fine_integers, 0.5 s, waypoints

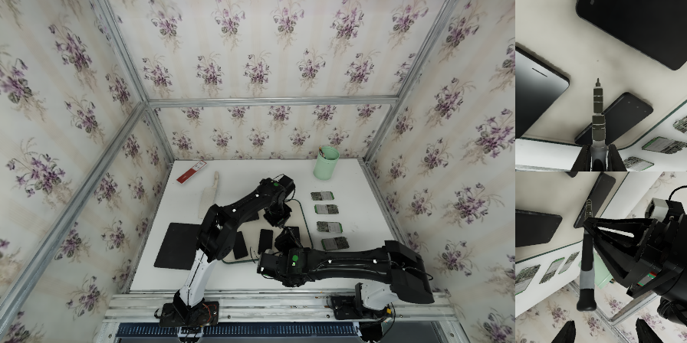R 215 -64 166, 89 -16 -43, 43 59 68, 46. L 297 -44 84, -9 -23 -97, 57 -81 14, 12. Camera -123 60 899, 67 -2 -75, -4 -100 -1
21514,-6423,16610,9988,17780,4297,4589,29685,-4448,8409,28026,8735,-2320,1200

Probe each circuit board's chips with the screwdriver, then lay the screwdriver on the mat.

21520,-6403,16612,9989,17778,4298,4504,29783,-5468,11072,27243,8401,-2176,0
